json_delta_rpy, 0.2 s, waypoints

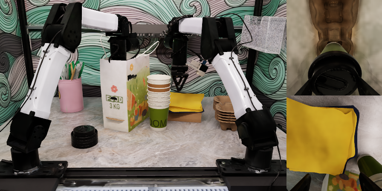R 433 -154 146, 4 -1 -100, -100 8 -4, 79. L 346 83 147, 3 -1 -100, -44 -90 -1, 71. Camera -586 6 403, 96 -1 -28, -1 -100 0

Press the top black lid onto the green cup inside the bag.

{"right": {"position": {"x": -0.1, "y": -0.1, "z": 0.1}}, "left": {"position": {"x": 3.3, "y": -2.8, "z": 0.7}, "rotation": {"roll": -1.4, "pitch": -2.6, "yaw": 0.0}, "grip": 0.72}}
